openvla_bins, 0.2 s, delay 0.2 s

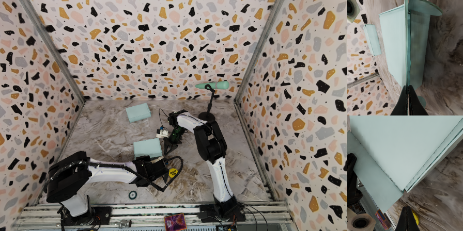R -41 206 880, -46 84 27, 55 3 83, 0. L -157 231 844, -21 -20 96, 12 97 22, 1. Camera 858, 1 -66 -75

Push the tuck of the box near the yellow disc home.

131 110 123 145 114 118 0 128 128 128 128 128 128 0
